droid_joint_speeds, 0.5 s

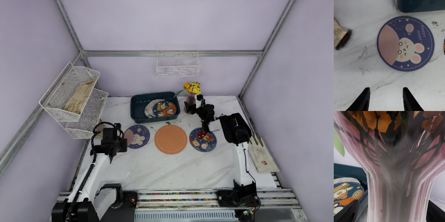R joints 13 135 72 63 -13 1, 582 -126 122, 90 44 -2, 44 -90 0, 90. L joints 1 57 35 -34 0 1, 262 305 115, 56 -1 -83, 0 -100 1, 43. Camera -131 58 877, 64 -1 -77, -2 -100 0

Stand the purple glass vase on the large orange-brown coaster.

[0.00, 0.01, 0.00, 0.01, 0.01, 0.01, 0.20, 0.00, 0.00, 0.00, 0.00, 0.00, 0.00, 0.55]
